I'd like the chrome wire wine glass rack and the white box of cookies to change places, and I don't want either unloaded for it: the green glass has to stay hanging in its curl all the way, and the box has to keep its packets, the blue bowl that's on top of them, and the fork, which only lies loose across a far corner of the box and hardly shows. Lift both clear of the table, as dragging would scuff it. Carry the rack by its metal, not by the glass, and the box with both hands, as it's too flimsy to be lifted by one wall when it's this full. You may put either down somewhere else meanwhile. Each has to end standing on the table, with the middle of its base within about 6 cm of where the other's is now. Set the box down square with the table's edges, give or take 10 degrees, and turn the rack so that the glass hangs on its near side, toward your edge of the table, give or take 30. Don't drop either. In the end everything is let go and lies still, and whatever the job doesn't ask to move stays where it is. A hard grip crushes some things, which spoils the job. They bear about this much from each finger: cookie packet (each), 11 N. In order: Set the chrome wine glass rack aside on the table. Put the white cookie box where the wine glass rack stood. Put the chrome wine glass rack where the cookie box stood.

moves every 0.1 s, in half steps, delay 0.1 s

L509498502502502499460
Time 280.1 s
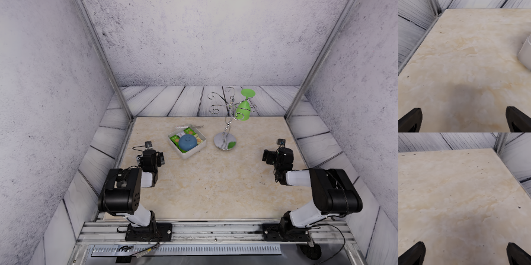C550 R611704382521550584597498476086 L433705382472546584596508527087

L518496505502504499460
L541488511508512498474
L561482516511518495494
L575474522515522494500
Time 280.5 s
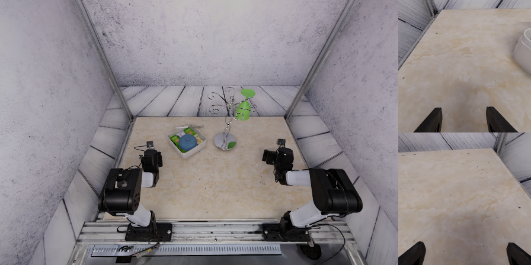C550 R611704382521550584597498476086 L436704382475546585597508524044

L582468526517524493500
L581466527518522491500
L583462528520522490500
L584458532520522490500
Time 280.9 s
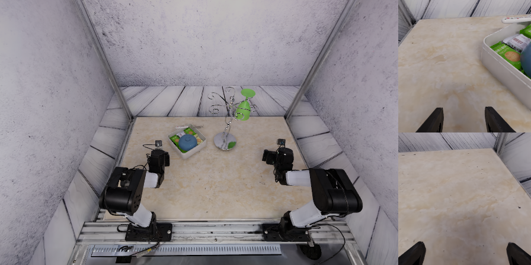C550 R611704382521551584597498476086 L449702384488542590599505511042

L587454535522524490500
L560460528518516491500
L562460526518518489500
L568458526518520489500
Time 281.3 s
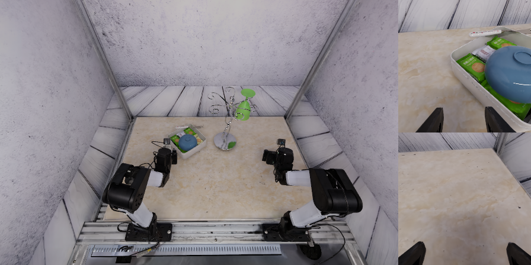C550 R611704382521551584597498476086 L461699388500537593600502499042

L586454529519524488500
L565460525518518491500
L565460523518518489500
L569460524518520489500
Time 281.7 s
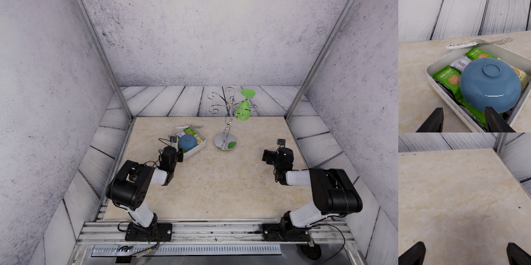C550 R611704382521551584597498476086 L472695390511532594599499489042

L585454528519524488500
L569458522516520491500
L568458520516520491500
L573458521516522491500
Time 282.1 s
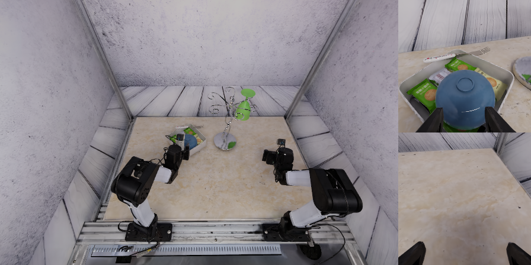C550 R611704382521551584597498476086 L483691393522526594598497478042

L586458525518526491500
L570464517516520491500
L567462516516520491500
L572460519518522491500
